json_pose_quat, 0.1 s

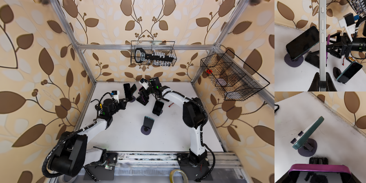R 497 28 139, 48 64 -60, 79 -61 -1, 70. L 368 153 181, 78 -58 -25, -37 -74 56, 8. Camera -58 64 798, 64 1 -77, 1 -100 0
{"right": {"position": [0.497, 0.028, 0.139], "rotation": [0.201, -0.803, -0.393, -0.400], "gripper": 0.070}, "left": {"position": [0.368, 0.153, 0.181], "rotation": [0.360, 0.790, -0.008, 0.496], "gripper": 0.008}}

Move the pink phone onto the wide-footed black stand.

{"right": {"rotation": [0.200, -0.803, -0.394, -0.400], "gripper": 0.060}, "left": {"rotation": [0.361, 0.790, -0.008, 0.496], "gripper": 0.000}}
